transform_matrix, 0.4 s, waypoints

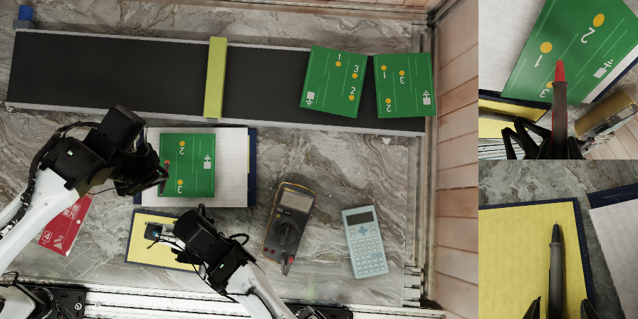R 184 7 42, 12 64 -76, 98 -19 0, 32. L 301 34 129, -7 -46 -89, 58 -75 34, 12. Camera 252 -144 981, 11 2 -99, 7 -100 -1
right matrix: 0.140 0.983 0.122 0.184 0.750 -0.186 0.635 0.007 0.647 0.003 -0.763 0.042; gripper: 0.032
left matrix: 0.815 0.575 -0.071 0.301 0.487 -0.745 -0.455 0.034 -0.315 0.337 -0.887 0.129; gripper: 0.012

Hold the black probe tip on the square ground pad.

right matrix: 0.150 0.983 0.109 0.182 0.768 -0.185 0.613 0.009 0.622 -0.008 -0.783 0.027
left matrix: 0.780 0.619 -0.089 0.299 0.531 -0.732 -0.427 0.038 -0.330 0.286 -0.900 0.125; gripper: 0.000
